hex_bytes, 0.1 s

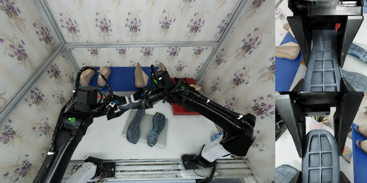R -20 464 314, -88 47 -4, -26 -40 88, 52. L -62 456 298, 75 44 48, 30 42 -86, 54. Camera 789, 1 76 65, 100 -1 0

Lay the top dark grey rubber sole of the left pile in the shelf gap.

80380480080080080034A7FB800801800800800DED
